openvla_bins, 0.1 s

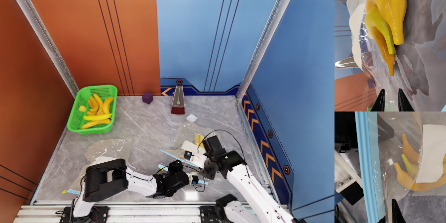R 162 258 783, -19 38 90, 40 -81 43, 7. L 59 267 873, 31 -35 88, -16 90 42, 19. Camera 880, 0 -65 -76

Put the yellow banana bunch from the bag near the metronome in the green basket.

128 128 128 128 128 128 0 130 125 134 129 129 129 51
